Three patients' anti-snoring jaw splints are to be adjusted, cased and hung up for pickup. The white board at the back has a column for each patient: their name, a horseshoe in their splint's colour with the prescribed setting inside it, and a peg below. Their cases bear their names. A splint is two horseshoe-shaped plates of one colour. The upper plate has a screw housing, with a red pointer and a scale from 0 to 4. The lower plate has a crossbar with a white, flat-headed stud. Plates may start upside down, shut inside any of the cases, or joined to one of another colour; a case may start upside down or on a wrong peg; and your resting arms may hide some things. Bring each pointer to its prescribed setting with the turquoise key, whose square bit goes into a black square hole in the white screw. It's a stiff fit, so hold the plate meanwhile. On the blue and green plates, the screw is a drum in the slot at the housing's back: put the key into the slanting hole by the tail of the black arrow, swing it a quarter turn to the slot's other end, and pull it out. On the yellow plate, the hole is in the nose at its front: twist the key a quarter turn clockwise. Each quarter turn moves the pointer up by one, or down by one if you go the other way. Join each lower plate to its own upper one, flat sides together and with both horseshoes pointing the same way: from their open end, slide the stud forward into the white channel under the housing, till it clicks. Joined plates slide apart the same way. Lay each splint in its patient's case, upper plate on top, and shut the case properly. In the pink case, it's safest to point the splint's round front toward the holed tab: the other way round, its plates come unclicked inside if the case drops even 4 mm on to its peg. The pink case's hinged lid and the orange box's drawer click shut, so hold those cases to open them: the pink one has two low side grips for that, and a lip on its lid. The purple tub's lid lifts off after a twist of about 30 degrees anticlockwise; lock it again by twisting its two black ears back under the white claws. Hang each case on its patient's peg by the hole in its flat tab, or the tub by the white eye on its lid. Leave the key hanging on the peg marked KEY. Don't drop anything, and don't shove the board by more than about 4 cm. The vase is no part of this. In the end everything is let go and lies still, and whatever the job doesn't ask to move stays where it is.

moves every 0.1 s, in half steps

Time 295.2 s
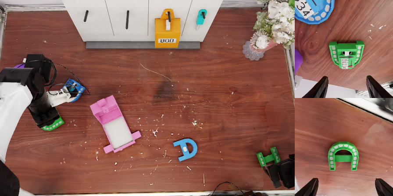C576 R608698244489597521407497464089 L418698282480597485556498417061

R501498521510500501500
R497498520510498502500
R496498517510498502500
R496496517510496502500
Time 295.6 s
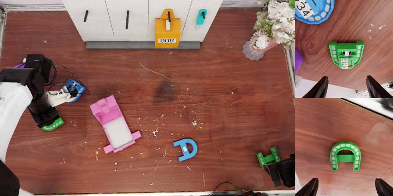C576 R609698245490597522406499465089 L418698282480597485556498417061

R494496517508496502500
R495496513508496502500
R496498509506498501500
R499498504
